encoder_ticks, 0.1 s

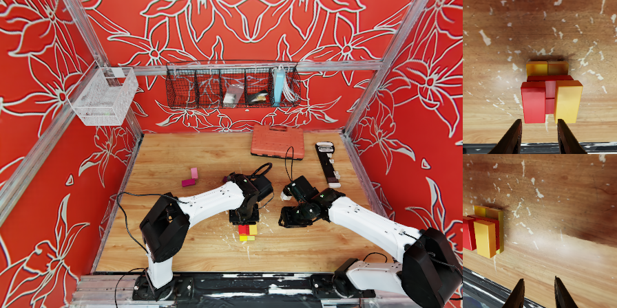R joints 33 75 46 -46 -14 27, 195 -131 85, 9 35 -93, 14 -93 -34, 33. L joints -54 107 81 -63 0 -53, 202 22 83, 0 -2 -100, 0 -100 2, 35. Camera -107 53 869, 63 1 -78, -1 -100 -2
2427,2905,2567,1528,1894,2360,33,1430,3270,2973,1330,2051,1442,35

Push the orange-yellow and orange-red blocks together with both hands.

2583,2933,2565,1600,2104,2516,32,1471,3202,2915,1311,2048,1482,34
